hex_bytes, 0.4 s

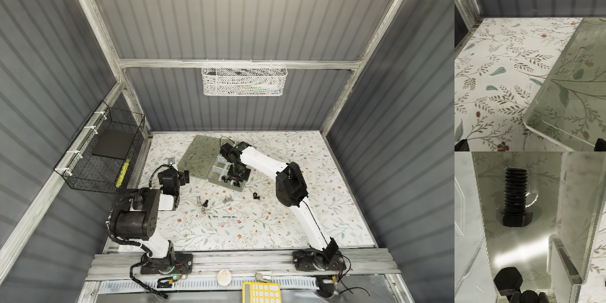R 64 831 486, 6 100 1, 94 -5 -34, 13. L -265 797 523, -20 42 89, 98 9 18, 94. Camera 877, 0 77 64, 100 0 0

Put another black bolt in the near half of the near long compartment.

7EF81C8A97BD7FF7EFFFF800800800800800800000
